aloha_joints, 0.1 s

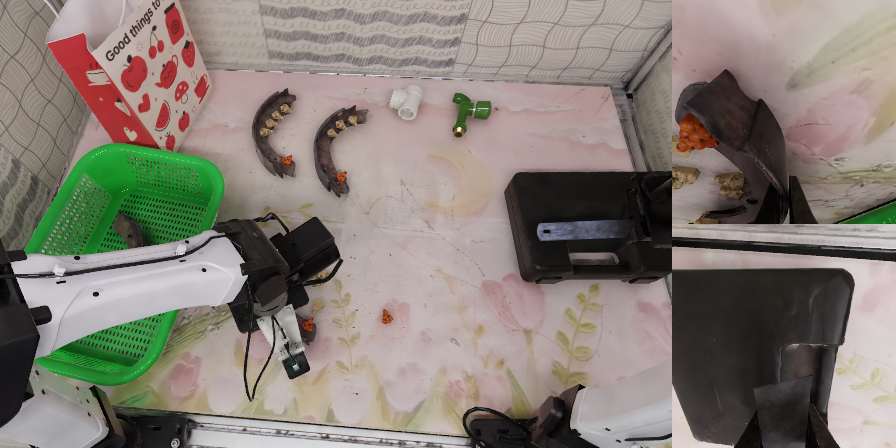R joints -29 96 74 -61 -2 60, 290 -457 116, 10 -4 -99, -99 -2 -10, 25. L joints -53 99 58 -50 -10 100, 193 92 35, 11 9 -99, -45 89 4, 6. Camera -3 -23 711, 45 2 -89, 1 -100 -2
[-0.922, 1.727, 1.021, -0.877, -0.173, 1.747, 0.07, -0.509, 1.670, 1.295, -1.072, -0.026, 1.051, 0.28]

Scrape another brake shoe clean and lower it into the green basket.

[-0.905, 1.733, 1.019, -0.832, -0.180, 1.791, 0.00, -0.541, 1.738, 1.250, -1.047, -0.009, 1.033, 0.00]
